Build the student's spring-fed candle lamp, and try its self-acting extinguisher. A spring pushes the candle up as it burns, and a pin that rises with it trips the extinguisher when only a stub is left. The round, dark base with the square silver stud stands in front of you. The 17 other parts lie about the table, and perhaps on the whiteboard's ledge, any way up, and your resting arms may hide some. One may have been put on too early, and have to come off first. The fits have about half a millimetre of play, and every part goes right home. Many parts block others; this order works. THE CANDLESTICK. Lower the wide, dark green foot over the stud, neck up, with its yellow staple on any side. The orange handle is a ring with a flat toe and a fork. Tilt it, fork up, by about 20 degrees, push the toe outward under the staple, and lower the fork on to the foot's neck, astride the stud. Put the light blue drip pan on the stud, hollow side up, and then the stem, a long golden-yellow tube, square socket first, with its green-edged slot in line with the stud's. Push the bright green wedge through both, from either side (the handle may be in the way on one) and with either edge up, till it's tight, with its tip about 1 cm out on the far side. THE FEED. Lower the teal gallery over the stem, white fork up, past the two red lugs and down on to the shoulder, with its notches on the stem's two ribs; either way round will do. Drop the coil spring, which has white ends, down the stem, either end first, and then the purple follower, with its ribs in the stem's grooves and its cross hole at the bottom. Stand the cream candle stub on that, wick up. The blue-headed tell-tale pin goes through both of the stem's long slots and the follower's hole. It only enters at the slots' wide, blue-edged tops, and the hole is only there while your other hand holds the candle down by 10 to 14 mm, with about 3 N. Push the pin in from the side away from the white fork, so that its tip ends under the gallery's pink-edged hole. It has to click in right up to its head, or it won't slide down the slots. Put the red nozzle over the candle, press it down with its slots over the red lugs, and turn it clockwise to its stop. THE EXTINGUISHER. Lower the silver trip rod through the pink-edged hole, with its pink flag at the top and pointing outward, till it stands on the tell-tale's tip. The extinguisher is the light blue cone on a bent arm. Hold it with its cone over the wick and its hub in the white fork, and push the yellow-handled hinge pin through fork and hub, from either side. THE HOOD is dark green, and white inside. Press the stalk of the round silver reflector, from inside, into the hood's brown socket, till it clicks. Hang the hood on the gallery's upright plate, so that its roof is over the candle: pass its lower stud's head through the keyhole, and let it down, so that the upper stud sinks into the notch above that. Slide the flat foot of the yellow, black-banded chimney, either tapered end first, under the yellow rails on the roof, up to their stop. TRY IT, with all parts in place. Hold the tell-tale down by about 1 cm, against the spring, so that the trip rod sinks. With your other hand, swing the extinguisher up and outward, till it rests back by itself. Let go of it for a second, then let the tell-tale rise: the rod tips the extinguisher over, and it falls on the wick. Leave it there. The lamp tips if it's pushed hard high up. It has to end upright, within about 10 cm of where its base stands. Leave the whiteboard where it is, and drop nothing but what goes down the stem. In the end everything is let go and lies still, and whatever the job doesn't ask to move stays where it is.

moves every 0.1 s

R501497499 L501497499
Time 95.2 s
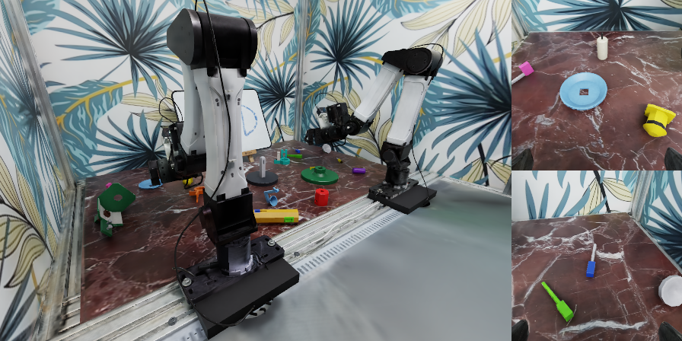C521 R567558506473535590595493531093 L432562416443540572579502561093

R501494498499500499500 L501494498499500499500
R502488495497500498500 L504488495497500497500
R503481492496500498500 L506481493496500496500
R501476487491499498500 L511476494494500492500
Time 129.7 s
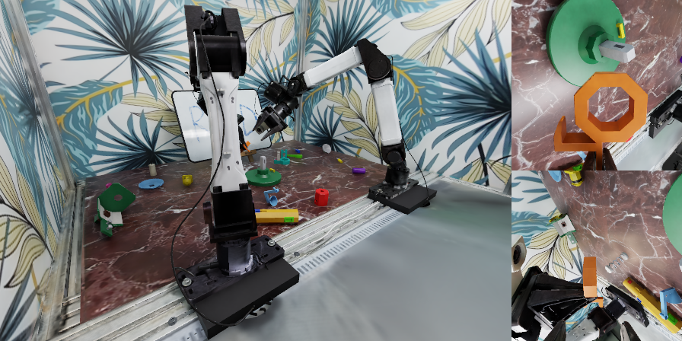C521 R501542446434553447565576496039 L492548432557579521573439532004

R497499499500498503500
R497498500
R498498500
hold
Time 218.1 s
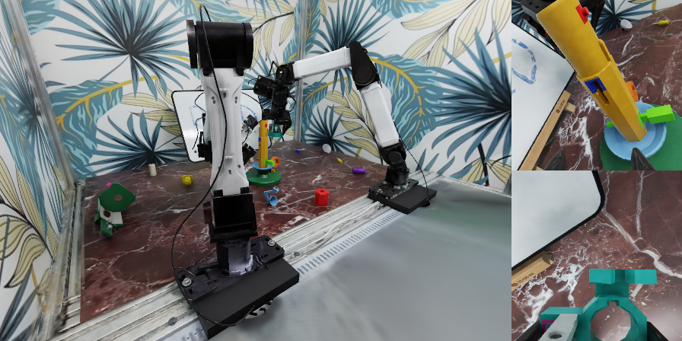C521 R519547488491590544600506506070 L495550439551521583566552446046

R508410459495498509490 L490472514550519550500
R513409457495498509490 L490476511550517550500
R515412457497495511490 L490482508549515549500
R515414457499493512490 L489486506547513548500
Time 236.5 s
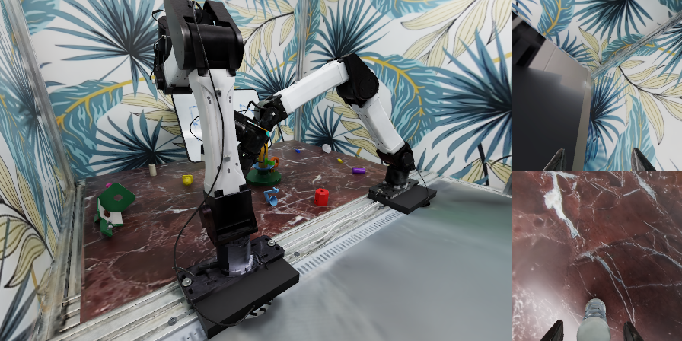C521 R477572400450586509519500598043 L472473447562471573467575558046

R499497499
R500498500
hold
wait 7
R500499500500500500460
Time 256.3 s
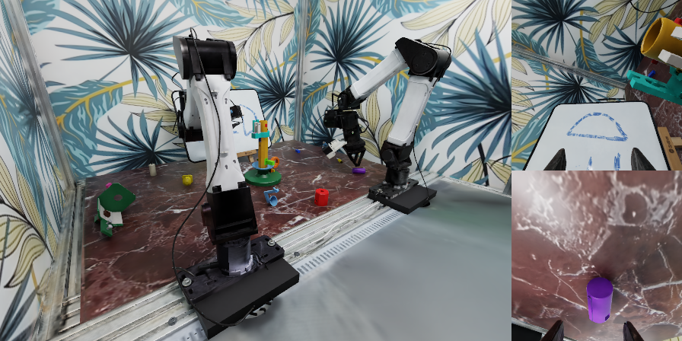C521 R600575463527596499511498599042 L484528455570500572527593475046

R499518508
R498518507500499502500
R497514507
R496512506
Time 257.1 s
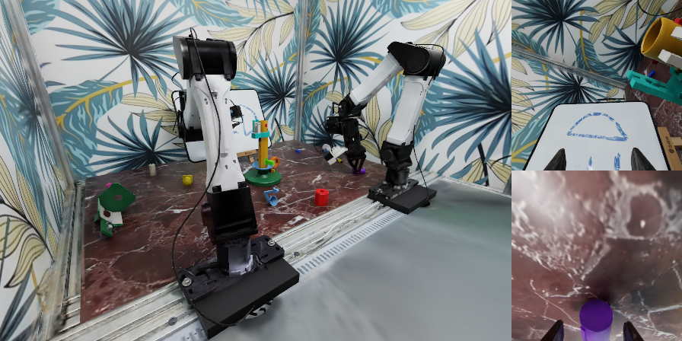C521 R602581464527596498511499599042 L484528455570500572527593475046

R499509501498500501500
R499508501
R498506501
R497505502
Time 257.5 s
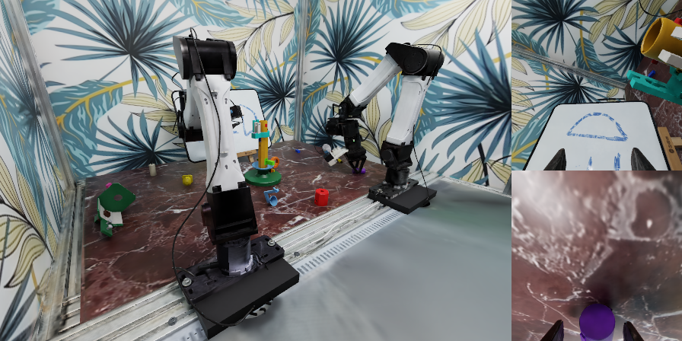C521 R602582463527596497511500599042 L484528455570500572527593475046

R497505502
R497504502
R497504502
R497503502
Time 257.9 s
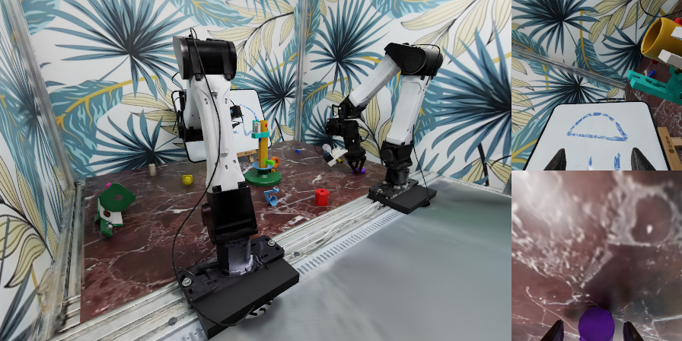C521 R602583464527596497511501599042 L484528455570500572527593475046

R498502501
R499501501
hold
hold
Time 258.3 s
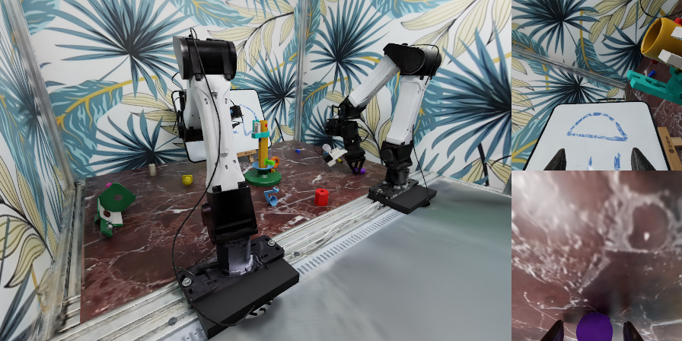C521 R601583464526597497511500599042 L484528455570500572527593475046

hold
hold
R500500500500500499460
R500500500500500499460
R500500500500500499479
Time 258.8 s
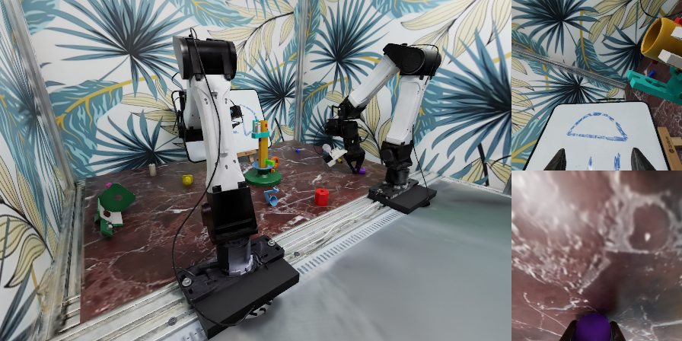C521 R601583464526596497511501599022 L484528455570500572527593475045

R500500500500500500479
R500500500500500500479
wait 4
R501496500 L499496500497499498500
R501492499 L499493500494498496500
R498484500501501501490 L499486497485496492500
R494476502502501502490 L499479496478493488500
R478468510508503510490 L501479493466489484500
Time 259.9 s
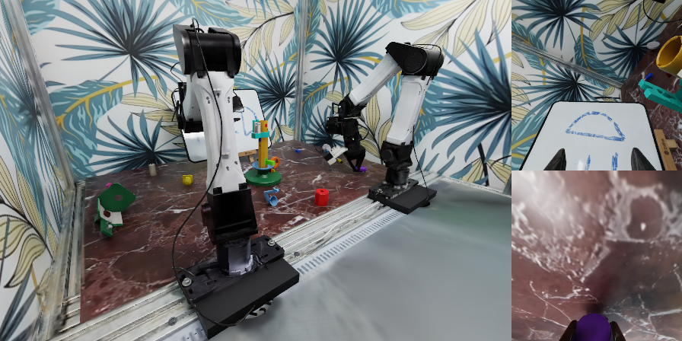C521 R601580465525597497511500599022 L484522453568503574532589467045

R464466514512505518490 L502486491457486481500
R444464515516506529490 L504501487449483480500
R430462516517507537490 L505516483443482480500
R420457512516506543490 L507525474441481483500
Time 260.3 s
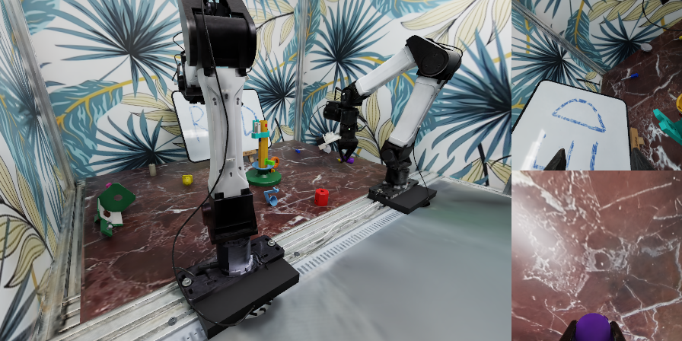C521 R587571468501599511515489598022 L487512450559522578549566444045

R414450510515504546490 L509527465441481486500
R415441503513501548490 L511526456445481491500
R417433498511499549490 L513522450448482494500
R424425490507497549490 L511522454456484498500
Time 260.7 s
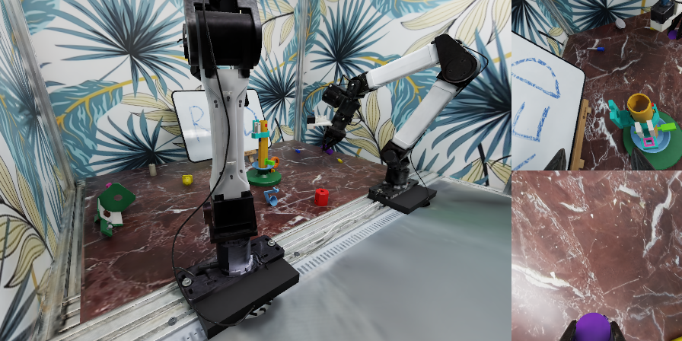C521 R565558466461590522520485597022 L491513441550552569563533430045

R429421483505494548490 L509521459463486500500
R437416475502491547490 L506521471472489501500
R442411470501488547490 L505517480480492501500
R449407468501487545490 L502511488487495501500
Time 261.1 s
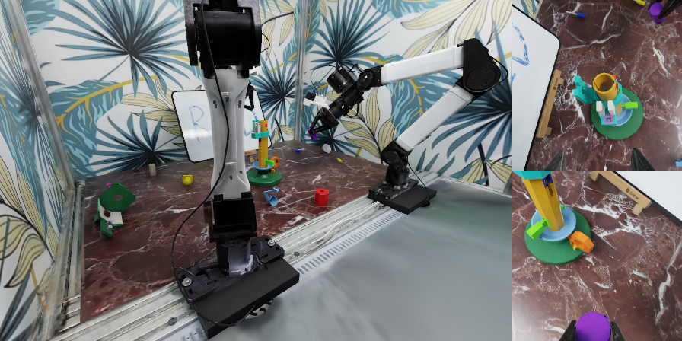C521 R548539458428567518516491598022 L494516434544568559569517429045

R452404468502486544490 L499507493492496500500
R448408476503487540490 L498505496495497499500
R443411484503488537490 L499504498496498499500
R432426494502490531490 L500504498496499499500
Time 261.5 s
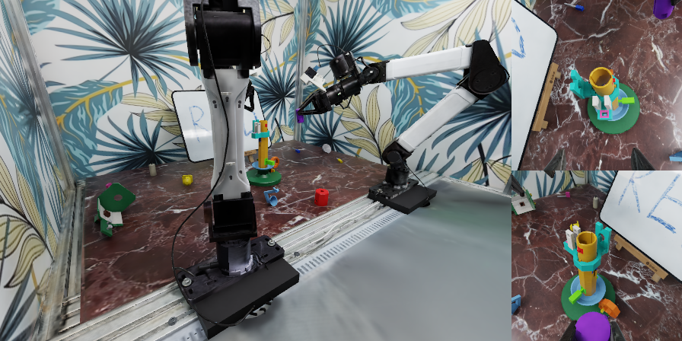C521 R533522450410544507505496600022 L494517433542570557570515430045

R424439501501491527490 L500504498497499499500
R427456501500493522490 L500503499
R433463499500494519490 L500503500
R451466497501496517490 L500503500
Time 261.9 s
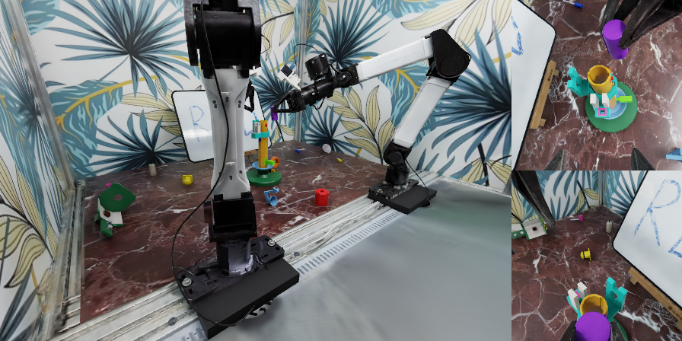C521 R512521450407537497497501600022 L494517433542571556570513430045

R464466497502497515490 L500502501
R479466500503499514490 L500502501
R486467501503500513490
R490469502503500513490
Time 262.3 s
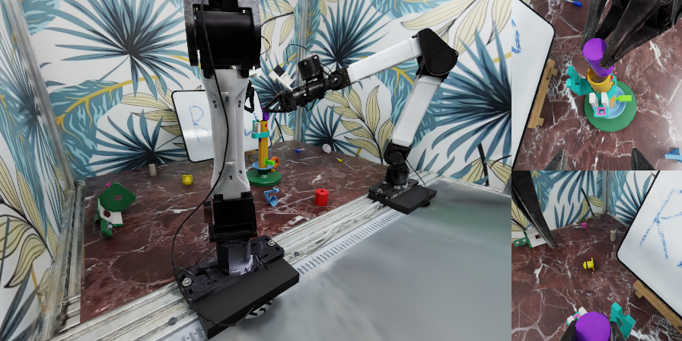C521 R506521449406534495495501600022 L494518433543571556570513430045

R491472501503500513490
R492479501503500512490
R494487500503500510490
R496494499502500508490
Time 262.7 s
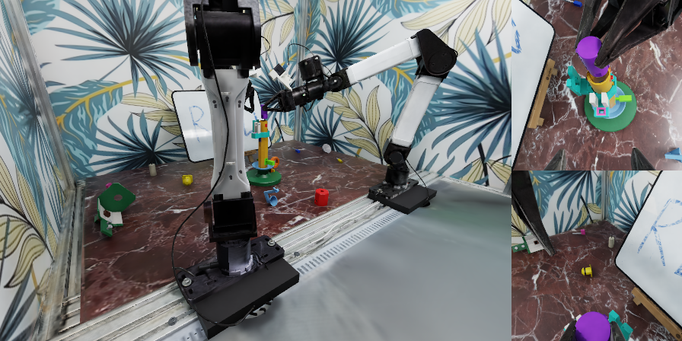C521 R505520449405531496496500600022 L494518433543571556570513430045

R496496499502500507490
R496493500502500507490
R496493499501500506490
R496493499501500505490
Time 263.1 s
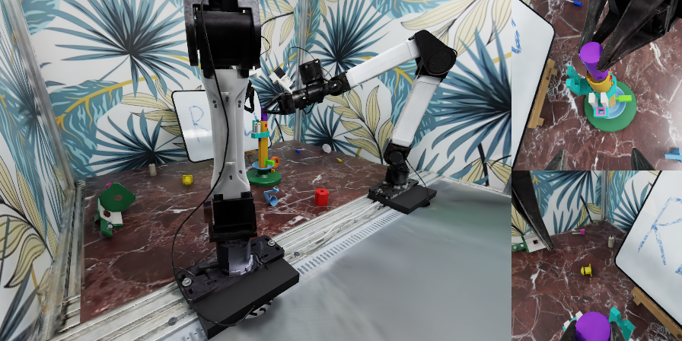C521 R505521449404529496496499600022 L494518433543571556570513430045

R497493499501500505490
R497493499500500505490
R497493499500500505490
R497493499500500504490
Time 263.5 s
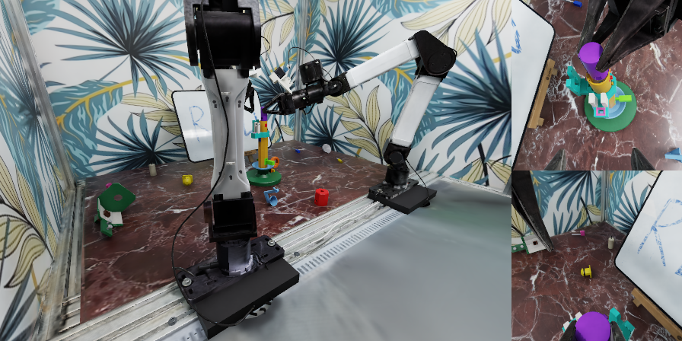C521 R505521449404528496496499600022 L494518433543571556570513430045

R497493499500500504490
R497493499500500504490
R498492499501500503490
R498491500501500503490
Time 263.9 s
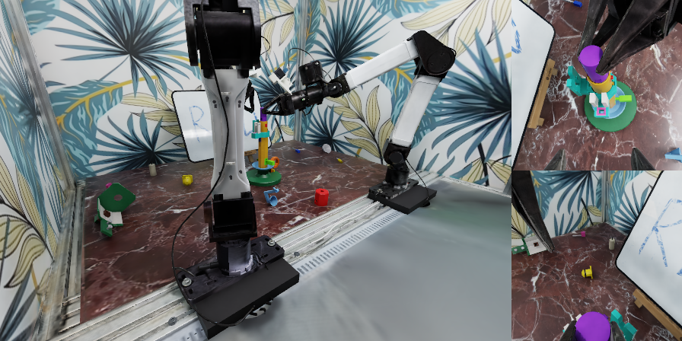C521 R505522449404528496496500600022 L494518433543571556570513430045

R499492501501500503490
R499493501
R500494501
R500496501
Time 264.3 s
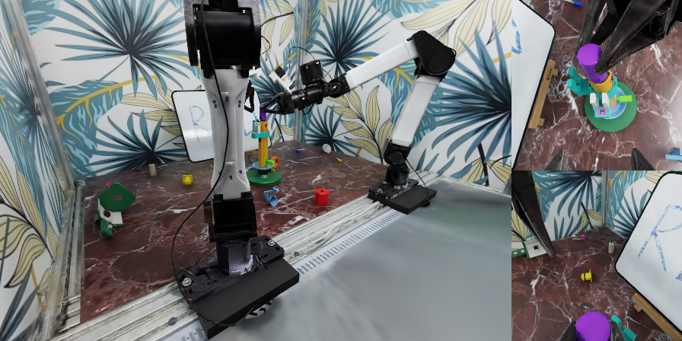C521 R504520449403526496496499600022 L494518433542571556570513430045

R500497500
R501498500
R501498500
R500498500
R500498500
R501498500
R501498500
R500498500
R500498500
R500498500
R500498500
R500498500
R501497501500503499490
R501497501500506498490
R501497501500505498490
R501499501500504498490
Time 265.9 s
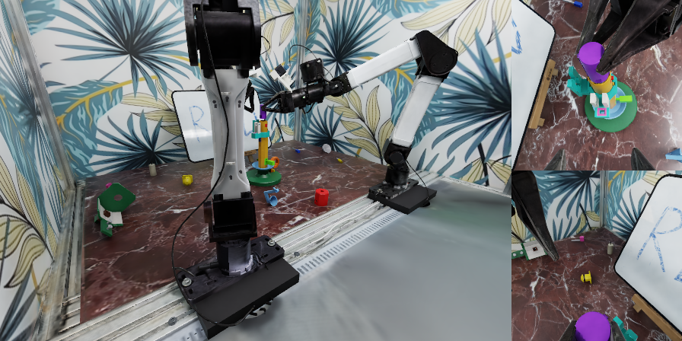C521 R504519448403525498498498600022 L494518433542571556570513430045

R501501503500503498490
R500502503500503498490
R500502502
hold
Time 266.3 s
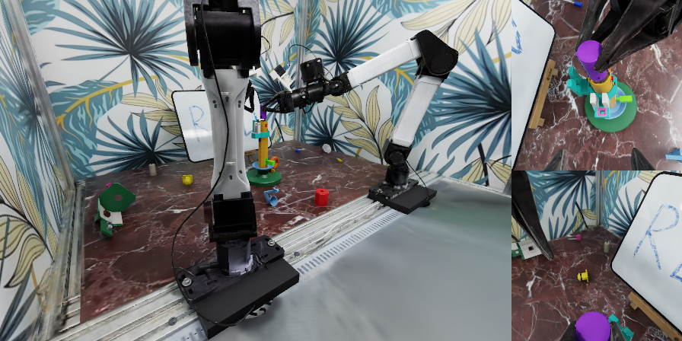C521 R505520449404527500500498600022 L494518433542571556570513430045

hold
hold
hold
hold
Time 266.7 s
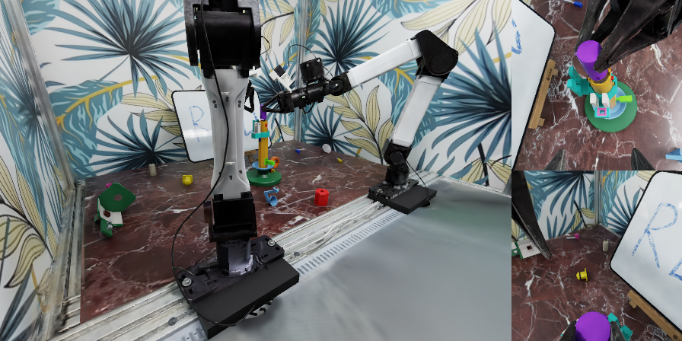C521 R505520449404527501501498600022 L494518433542571556570513430045

R500500499500499500509
R500501500
R500502500
R500504501
R500505501
R500506501
R500507501
R500508501
R500509501
R500510501
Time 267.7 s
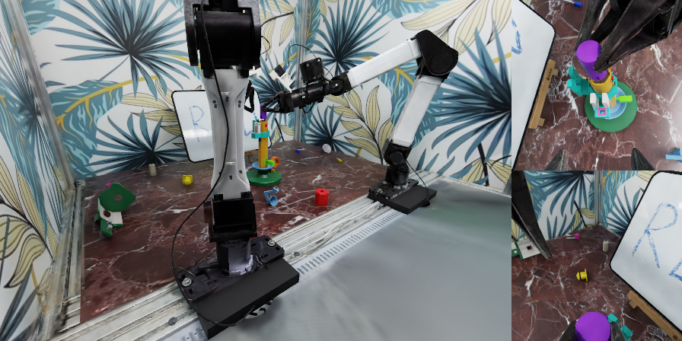C521 R505520449404527501501498600023 L494518433542571556570513430045

R500513501
R501515501
R501518501
R501519501
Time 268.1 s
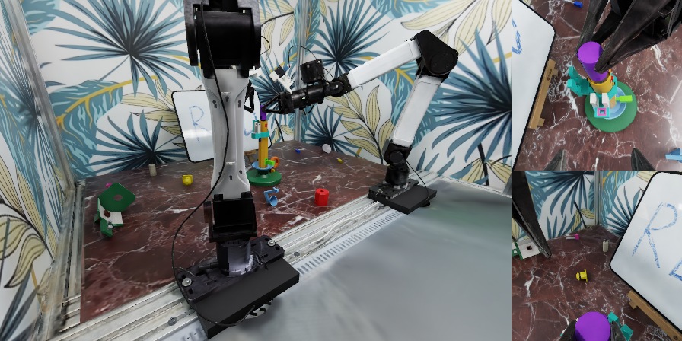C521 R505520449404526501501498600023 L494518433542571556570513430045

R500517502
R500515502
R499514502
R500515501
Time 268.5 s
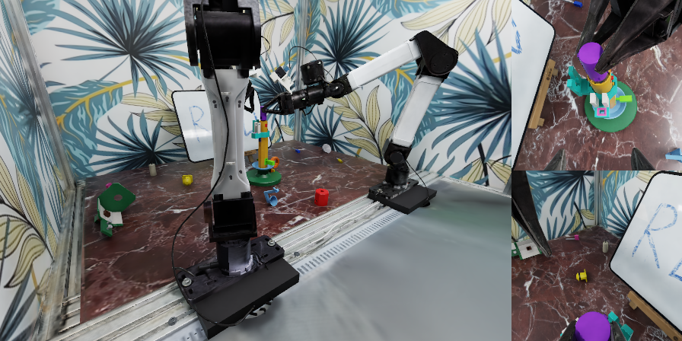C521 R505521449403526501501498600023 L494518433542571556570513430045

R500515501
R500516501
R500514500
R499508500
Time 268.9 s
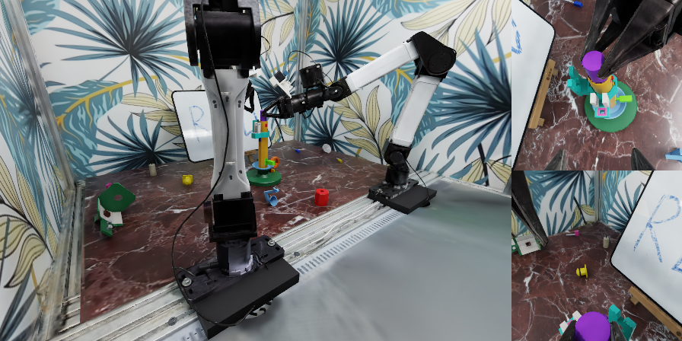C521 R505524449404527501501498600023 L494518433542571556570513430045

hold
hold
hold
hold
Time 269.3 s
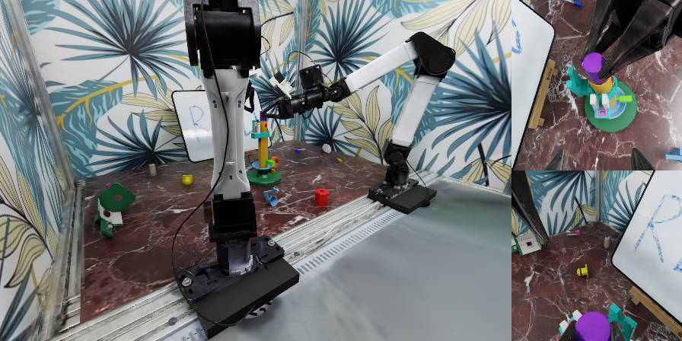C521 R505524449404527500500499600023 L494518433542571556570513430045

hold
R500500500500500500514
R500500501500500500512
R505499501500500499507
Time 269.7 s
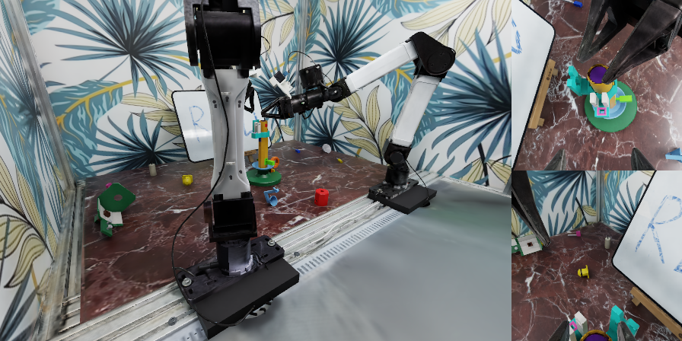C521 R505524449404527500500499600034 L494518433542571556570513430045

R509499501
R513498500
R517497498
R518496497
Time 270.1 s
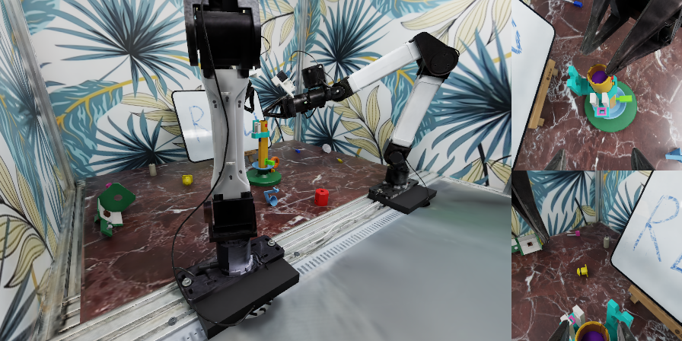C521 R507523450404526500500499600034 L494518433542571556570513430045

R516497498
R514500498
R513502498
R513502497
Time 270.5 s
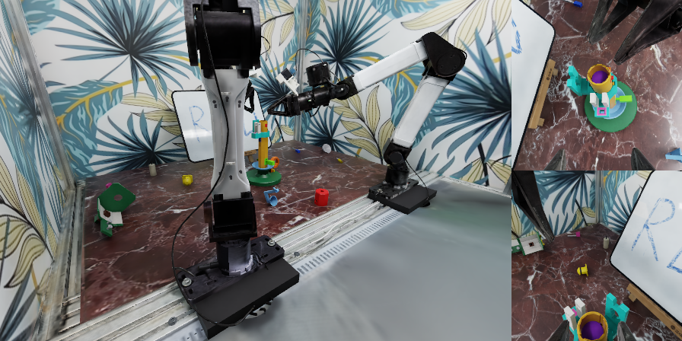C521 R510522450403526500500499600034 L494518433542571556570513430045

R513500498
R510501498
R508502498
R506504497
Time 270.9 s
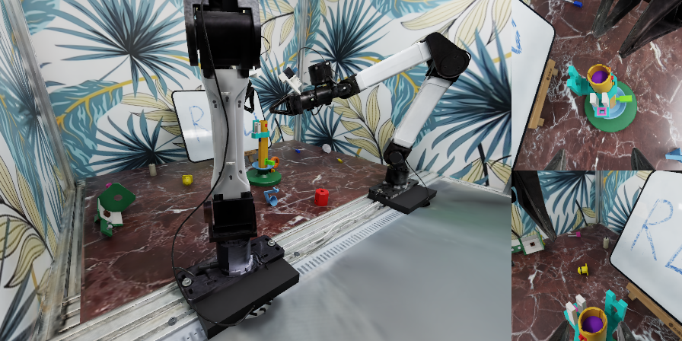C521 R512521450403526500500498600034 L494518433542571556570513430045

R505504498
R505502498
R505502498
R504501498
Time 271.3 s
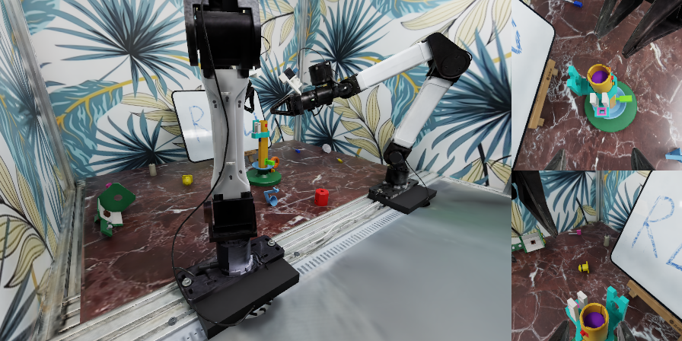C521 R512522449404527500500499600034 L494518433542571556570513430045

R503501499
R501502500
hold
hold
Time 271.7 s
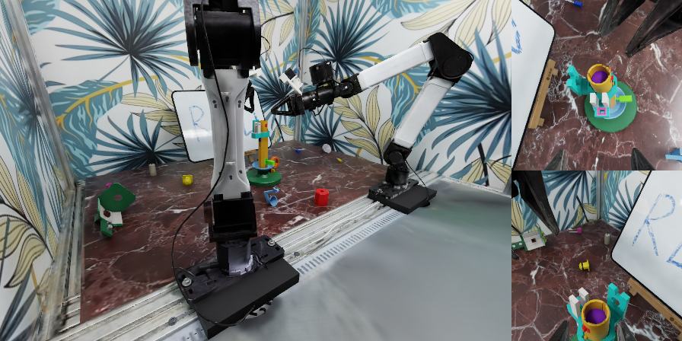C521 R513522449404528500499499600034 L494518433542571556570513430045

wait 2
R505503505499503500500
R510506509499506499500
R516512524498513498500
R519514536498518498500
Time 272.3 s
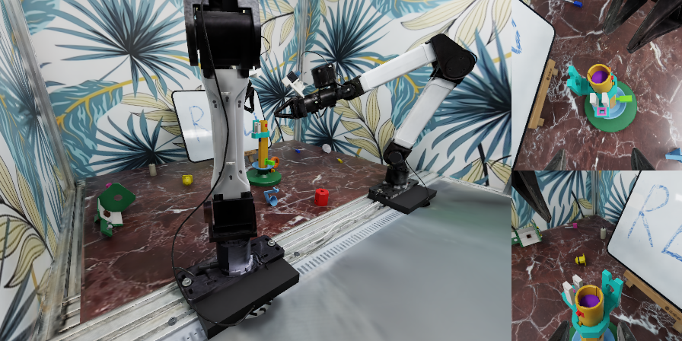C521 R517525452405530505505499600034 L494518433542571556570513430045

R519521554496526497500
R517525565495531497500
R513527575495534498500
R511531580495535498500
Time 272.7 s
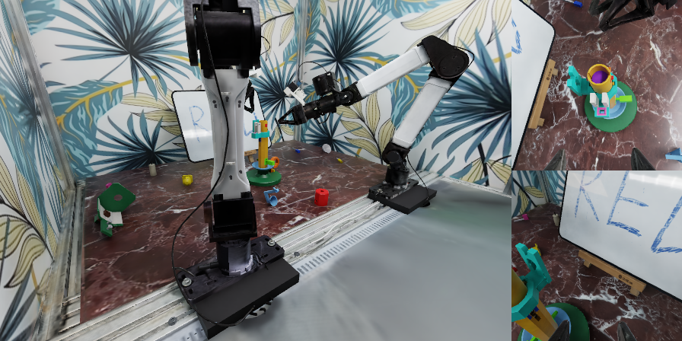C521 R523535471412537530533502594034 L494518433542571556570513430045

R515534580495536498500
R518532578496536499500
R524528576498536500500
R527526576499536501500
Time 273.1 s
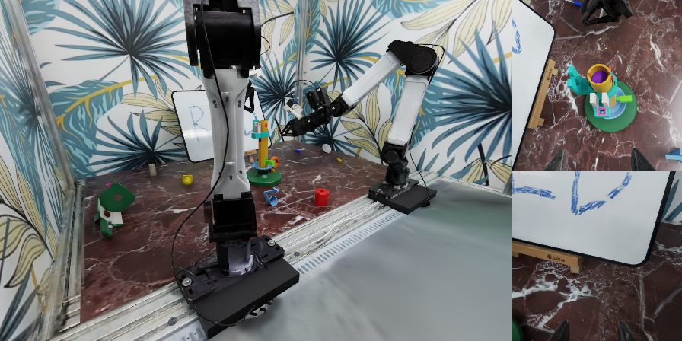C521 R530552492431548554563504578034 L494518433542571556570513430045

R532524573501535502500
R535522571502535502500
R541525566503535501500
R545527562503535501500
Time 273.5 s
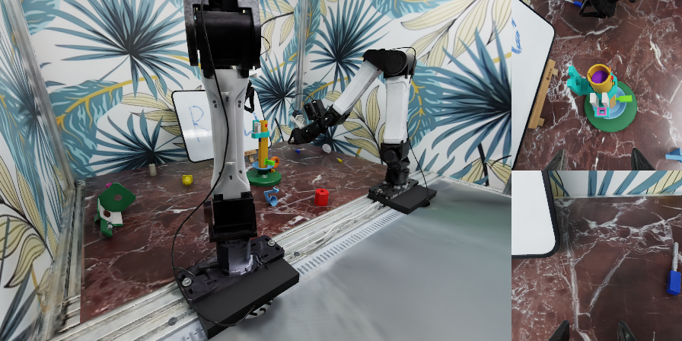C521 R541564509451553570583502556034 L494518433542571556570513430045

R544526553503532500500
R542525544503528500500
R531515533503521501500
R522510525503516501500
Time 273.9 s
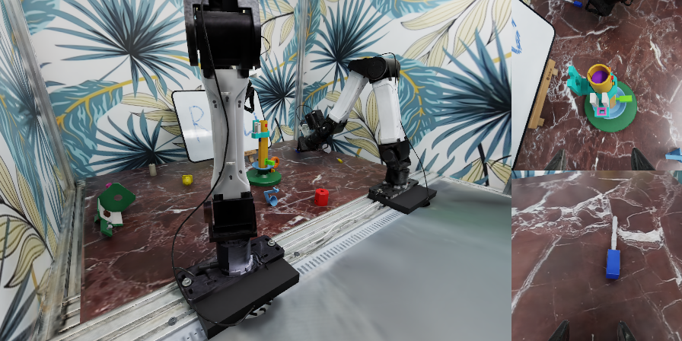C521 R556577521476557579595497531034 L494518433542571556570513430045

R511501518504511502500
R503496514504507503500
R501495511504505503500
R500495510503504503500
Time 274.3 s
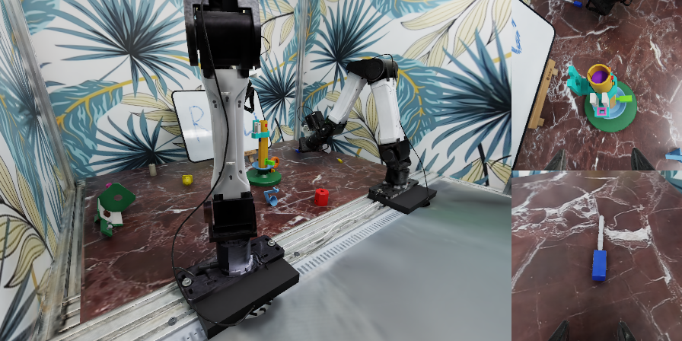C521 R558577523479556580596497527034 L494518433542571556570513430045

R500495510503504503500
R500496509503504503500
R500497508503504502500
R500499505502503501500
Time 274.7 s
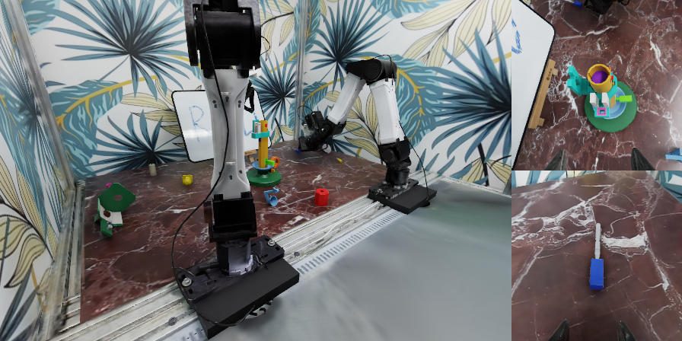C521 R558577525480554582597499524034 L494518433542571556570513430045

R500499502
R500499501
hold
hold
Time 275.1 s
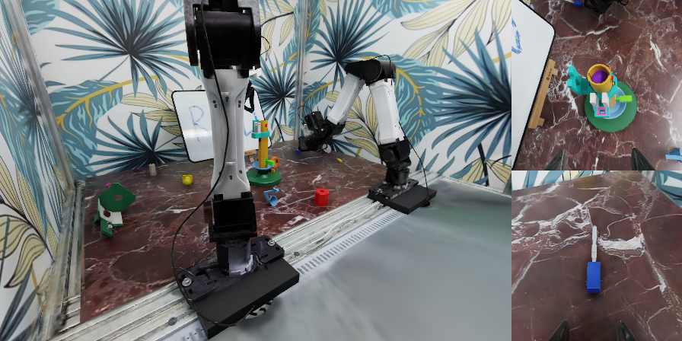C521 R558576525481553583597499523034 L494518433542571556570513430045

hold
R498501501
R498502503
R497505507
R497509510
R498510512
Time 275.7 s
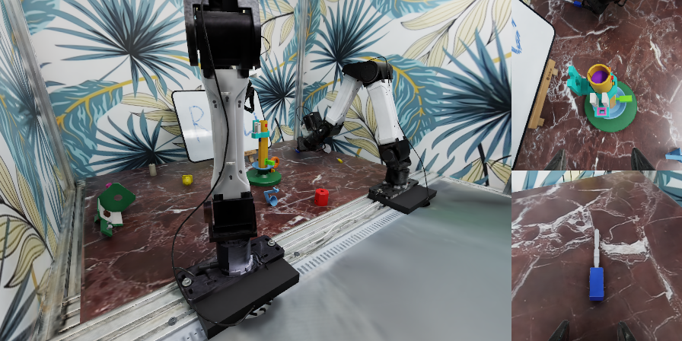C521 R557578528482553583597499522034 L494518433542571556570513430045

R498510513
R498509512
R496508511
R497507507
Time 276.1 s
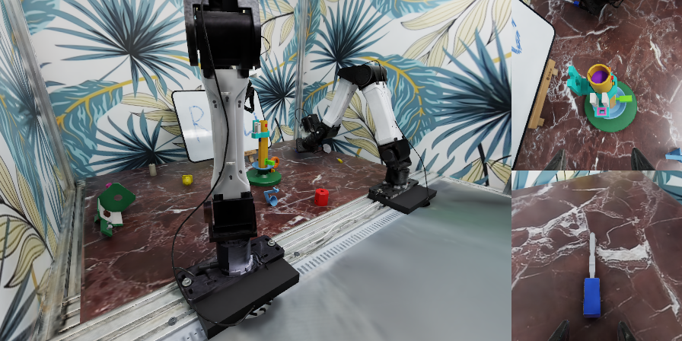C521 R557580532483553583598499521034 L494518433542571556570513430045

R497506506499497500500
R497506506499496500500
R496506507499496500500
R496507505499497499500
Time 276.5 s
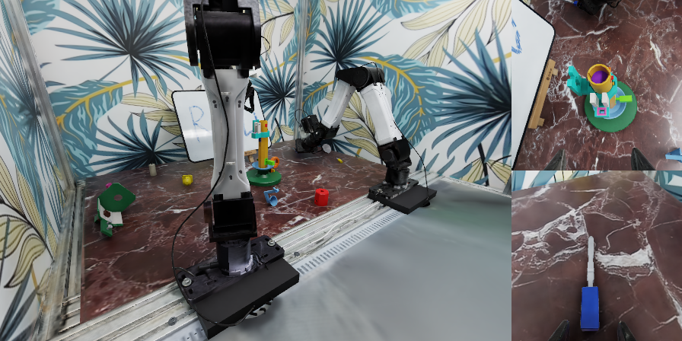C521 R557581535483552583598500520034 L494518433542571556570513430045

R496507503499497499500
R497507503499497499500
R498506502499497499500
R498504501499497499500
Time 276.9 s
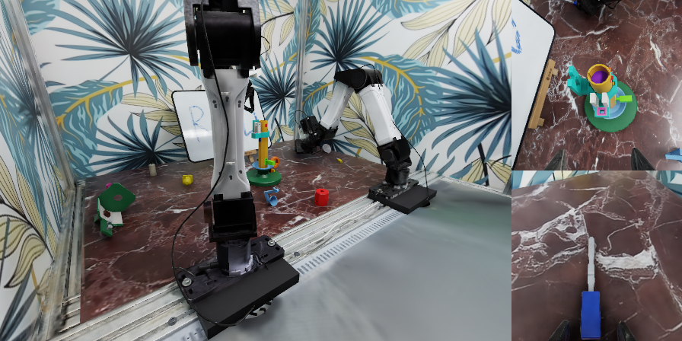C521 R556582536483553583598500520034 L494518433542571556570513430045

R498503500499497499500
R498502499499497499500
R498503499499497499500
R498503498499497499500
R499503499499497499500
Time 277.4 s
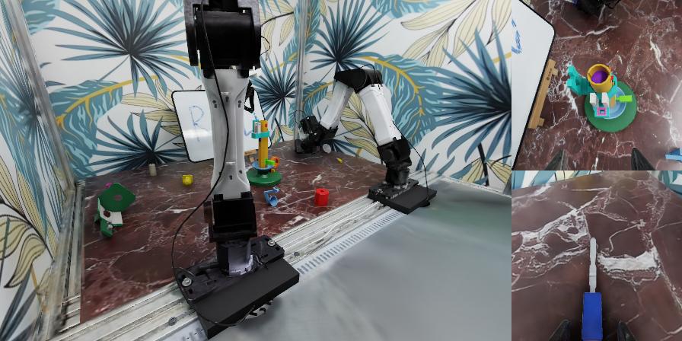C521 R556582536482553583598500522034 L494518433542571556570513430045

R499503499
R500503499
R500502499
hold
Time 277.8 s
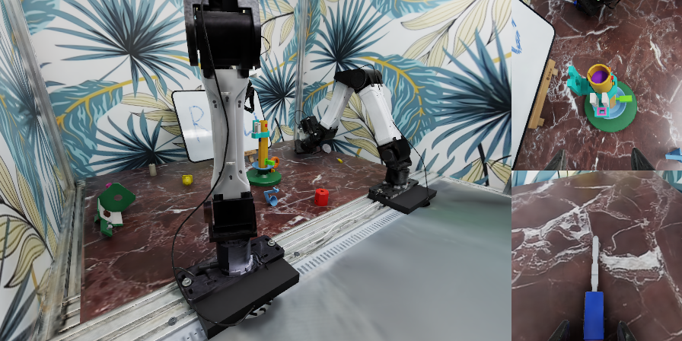C521 R556583536481553582597499523034 L494518433542571556570513430045

hold
hold
R501501499500500500466
R501501499500500500466
